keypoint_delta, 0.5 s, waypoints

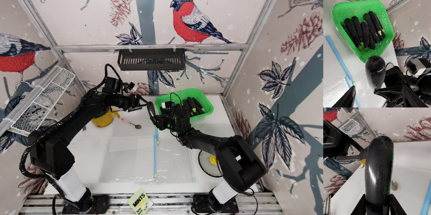R -46 598 428, -82 21 53, 54 57 62, 31. L -104 535 465, 79 56 26, 61 -74 -27, 68. Camera 795, -1 77 64, 100 1 0

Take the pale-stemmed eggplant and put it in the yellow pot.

R500499500502500503497495498 L503502502503495504497500509
